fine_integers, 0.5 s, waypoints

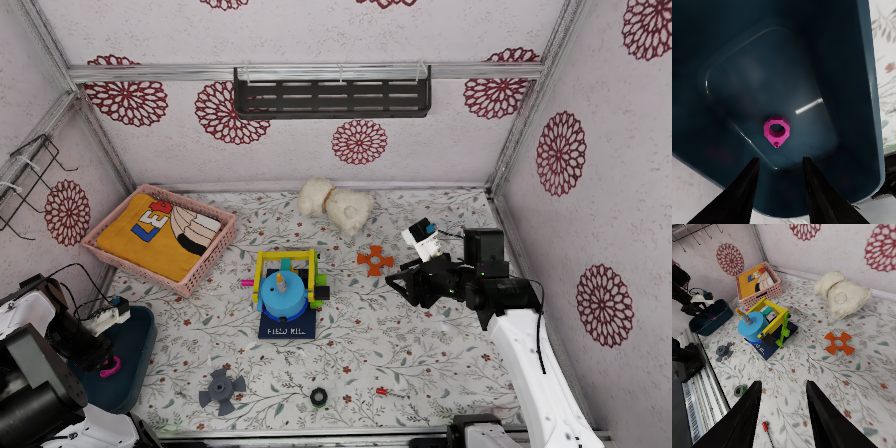R 275 -185 257, 49 68 -54, 68 -69 -25, 44. L 191 456 74, 0 -2 -100, -47 -88 2, 44. Camera -136 -55 900, 65 -1 -76, -2 -100 0
27503,-18473,25731,-22335,-7453,-10439,4439,19085,45625,7403,30306,-7598,12,4354

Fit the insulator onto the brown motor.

26141,-20287,25115,-23212,-7637,-11256,4482,19163,46218,6958,30552,-7383,-56,4432
